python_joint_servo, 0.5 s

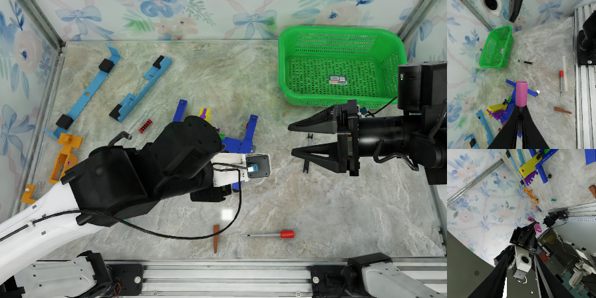R joints 10 68 85 -67 -63 80, 208 -116 388, 12 93 -35, -64 -20 -74, 42. L joints -60 78 86 -53 -2 33, 194 -12 315, 39 -60 -70, -91 -11 -40, 7. Camera -2 0 844, 39 1 -92, 0 -100 -1
right.servo_j([0.179, 1.191, 1.483, -1.176, -1.100, 1.390])
right.gripper.move(0.042)
left.servo_j([-1.043, 1.353, 1.503, -0.924, -0.041, 0.572])
left.gripper.move(0.007)

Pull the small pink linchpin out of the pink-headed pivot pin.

right.servo_j([0.303, 1.163, 1.329, -1.004, -1.100, 1.602])
right.gripper.move(0.041)
left.servo_j([-1.040, 1.324, 1.517, -0.901, -0.033, 0.580])
left.gripper.move(0.000)
